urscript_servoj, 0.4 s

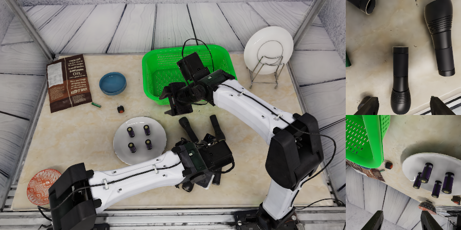R joints 30 108 90 -40 -28 108, 377 -5 159, 20 64 -74, -90 -18 -39, 45. L joints -71 113 91 -57 -7 -38, 160 -89 85, 19 -15 -97, -55 -84 3, 57. Camera -24 -5 800, 49 -3 -87, -8 -100 -1
servoj([0.5151, 1.8929, 1.5728, -0.6932, -0.4847, 1.8860]) # right
rq_move(122) # right
servoj([-1.2429, 1.9738, 1.5956, -0.9891, -0.1161, -0.6579]) # left
rq_move(86) # left

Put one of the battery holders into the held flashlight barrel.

servoj([0.5175, 1.8969, 1.5718, -0.6968, -0.4809, 1.8887]) # right
rq_move(125) # right
servoj([-1.2426, 1.9725, 1.5867, -0.9887, -0.1152, -0.6593]) # left
rq_move(84) # left
